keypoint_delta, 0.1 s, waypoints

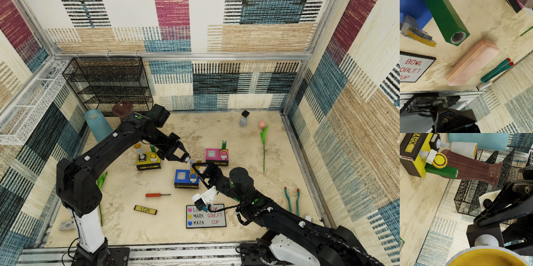R -10 687 361, -79 22 57, -26 -97 0, 91. L -70 676 424, 67 74 -11, 59 -43 68, 31. Camera 887, -1 78 62, 100 1 0

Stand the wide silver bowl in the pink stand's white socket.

R503498499500502501499493500 L504499495485510470521483513
